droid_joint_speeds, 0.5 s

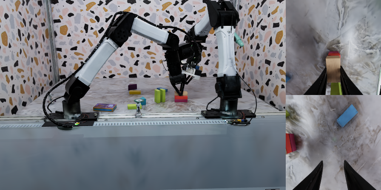R joints 9 107 77 -57 -15 -76, 343 -210 68, 2 26 -97, 100 -7 0, 50. L joints -64 131 110 -56 6 29, 200 -152 48, -2 -25 -97, -100 7 0, 28. Camera -866 68 347, 96 -4 -28, -4 -100 0

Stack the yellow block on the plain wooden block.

[0.03, 0.00, 0.01, -0.01, 0.00, 0.03, 0.47, 0.00, -0.02, 0.02, -0.03, -0.01, -0.02, 0.46]
